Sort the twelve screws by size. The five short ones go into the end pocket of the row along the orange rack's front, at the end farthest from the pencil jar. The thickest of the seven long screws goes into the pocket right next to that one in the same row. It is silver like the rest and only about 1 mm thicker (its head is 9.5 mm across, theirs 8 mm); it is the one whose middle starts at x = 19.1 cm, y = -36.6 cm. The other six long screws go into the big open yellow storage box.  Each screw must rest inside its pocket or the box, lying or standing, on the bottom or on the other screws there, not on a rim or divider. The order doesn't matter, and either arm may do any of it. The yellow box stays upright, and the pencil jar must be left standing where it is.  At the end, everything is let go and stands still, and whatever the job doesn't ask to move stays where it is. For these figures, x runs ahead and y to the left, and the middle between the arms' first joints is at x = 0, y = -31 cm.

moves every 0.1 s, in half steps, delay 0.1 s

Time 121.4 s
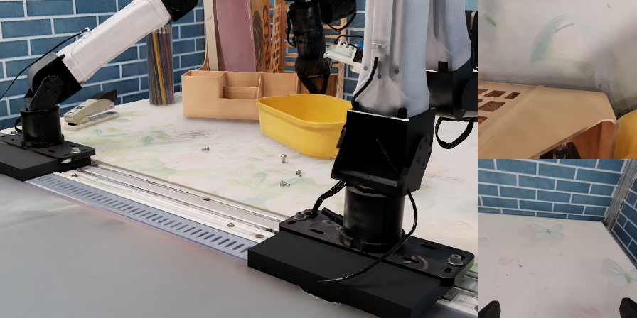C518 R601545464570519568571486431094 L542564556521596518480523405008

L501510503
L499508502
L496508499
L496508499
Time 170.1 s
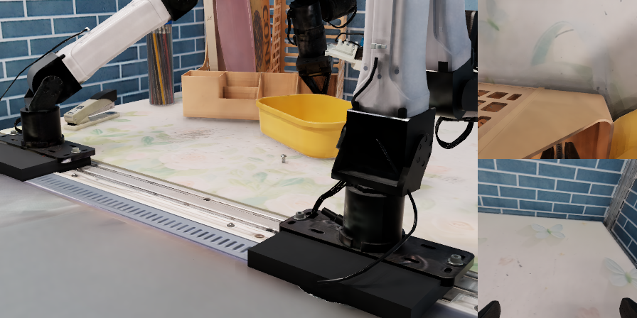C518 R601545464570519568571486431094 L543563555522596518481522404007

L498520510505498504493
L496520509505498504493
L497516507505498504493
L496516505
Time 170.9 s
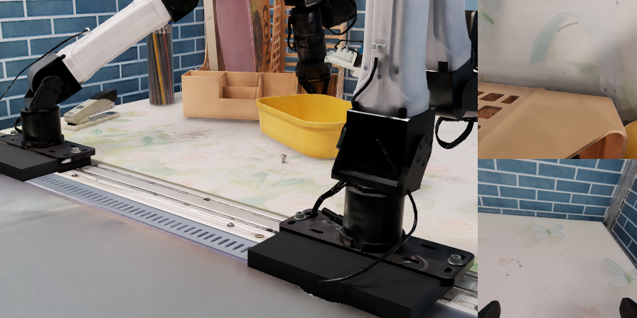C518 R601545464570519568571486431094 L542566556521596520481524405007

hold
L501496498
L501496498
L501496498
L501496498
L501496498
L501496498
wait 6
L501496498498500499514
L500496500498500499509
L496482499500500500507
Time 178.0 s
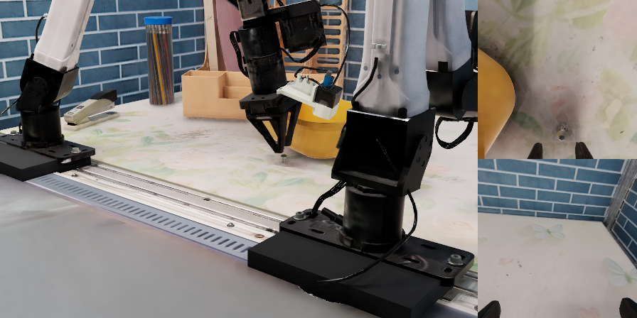C518 R601545464570519568571486431094 L517569483522598504450515415023

L504516500
L504512500
L504512500
L502512501
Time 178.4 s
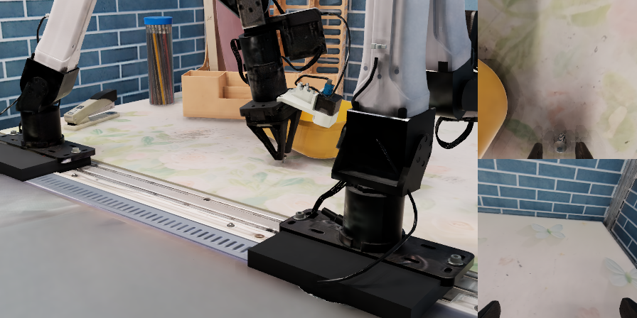C518 R601545464570519568571486431094 L518572483521598504450515415023

L502512501
L502508501
L502504501
hold
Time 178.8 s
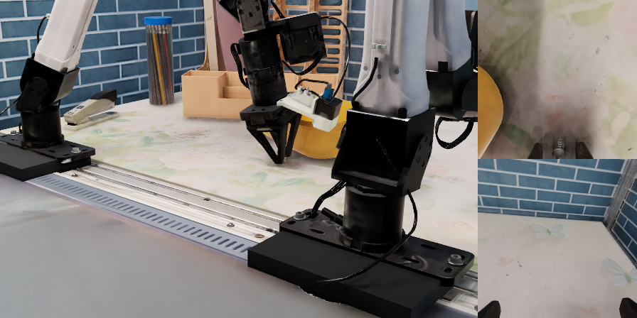C518 R601545464570519568571486431094 L518574483521598504450515415023

hold
hold
L500502500500500500476
L500502500500500500476
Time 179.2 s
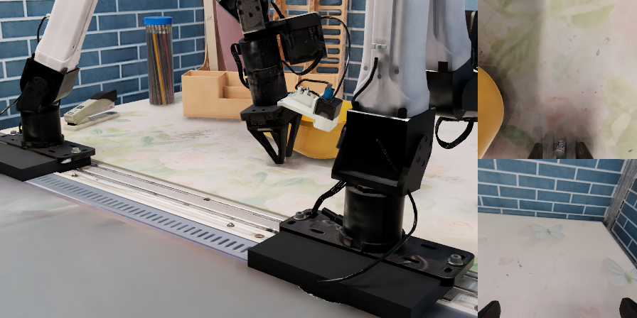C518 R601545464570519568571486431094 L518574483522598504450515415016

L500500500500500500491
L500500500500500500492
L497490503500500500492
L494478504
L491460507
L487444510
L484416517501498498492
L489390523
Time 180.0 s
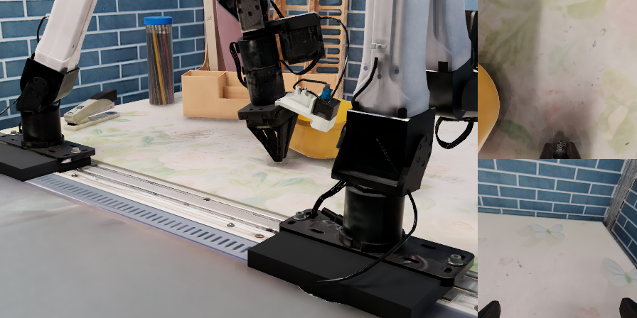C518 R601545464570519568571486431094 L516573484519598504449514415008

L494374536501494492492
L496372548501494492492
L492408538501496496492
L489442522
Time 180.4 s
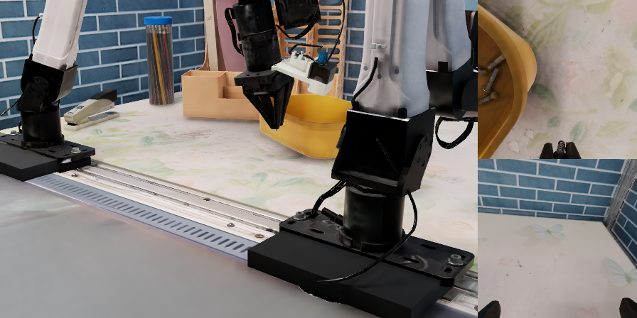C518 R601545464570519568571486431094 L515559488521598505453515413008

L490466509
L494470504
L501468503
L504468501500502494492
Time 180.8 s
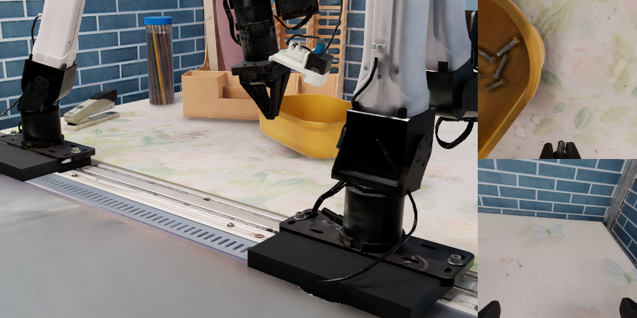C518 R601545464570519568571486431094 L513557490518598506453514413008

L506468502501502492492
L506472502501502492492
L506482502
L504494501
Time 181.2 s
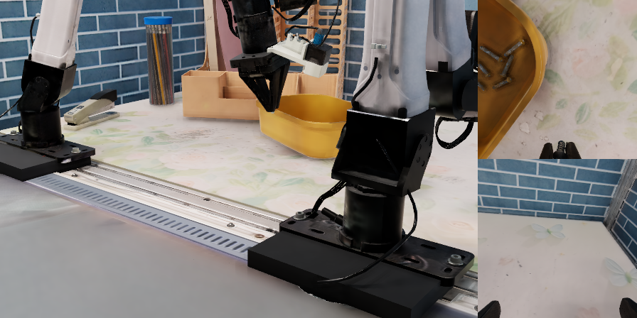C518 R601545464570519568571486431094 L514553490521598505452515413008

hold
L499504502
L499504502
L499504502
L499504502
L499504502
L499504502
L499504502
L499504502
L499504502
L500504500
L500504500
L500504500
L500504500
hold
L510502528
L521498556
L531496579
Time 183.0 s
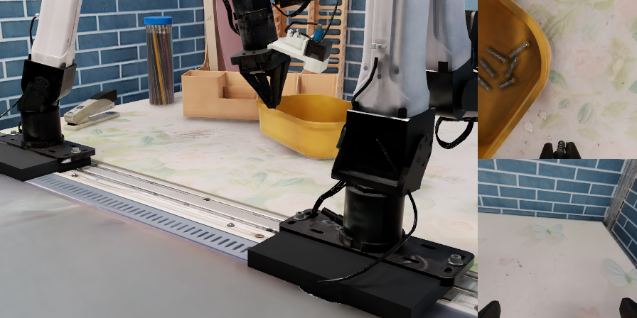C518 R601545464570519568571486431094 L514553492522597506453516413008

L538492584
L535494574499500502492
L533496569499496502492
L531496568500492504492
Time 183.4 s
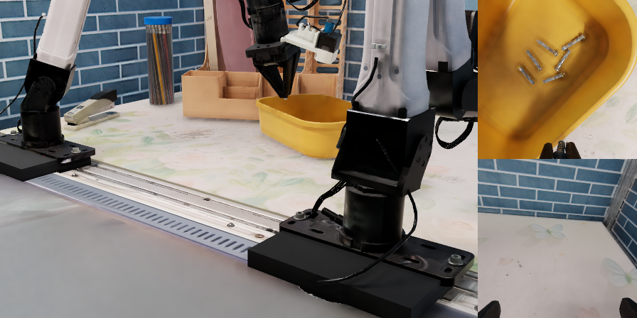C518 R601545464570519568571486431094 L521551507523597508457518411008

L530496570500490504492
L531496573501488503492
L526498575503488503492
L525500577503488503492
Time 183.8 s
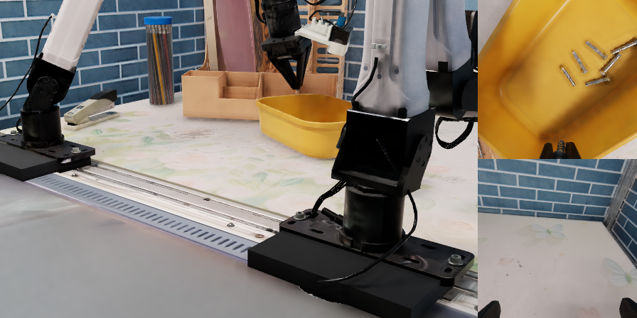C518 R601545464570519568571486431094 L527549520524597511464519409008

L527500578503486503492
L527504579503486503492
L524506581504486506492
L522514580504486506492
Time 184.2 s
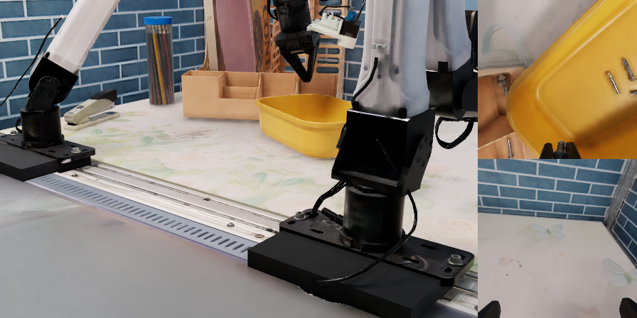C518 R601545464570519568571486431094 L533548533524596514472521406008

L522518580504486506492
L522530575502486505492
L521538573502488505492
L509534547502492507492
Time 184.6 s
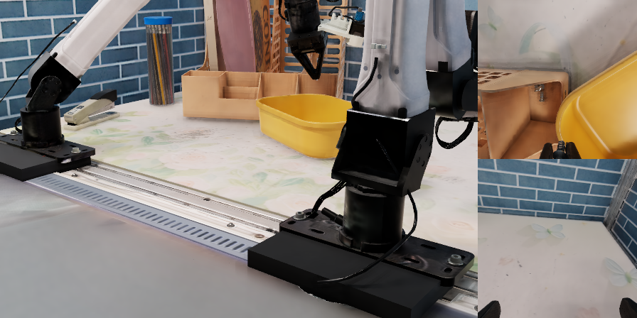C518 R601545464570519568571486431094 L539550546524595518480523405008

L506542535499496508492
L505544526500500506492
L511544526
L507548520
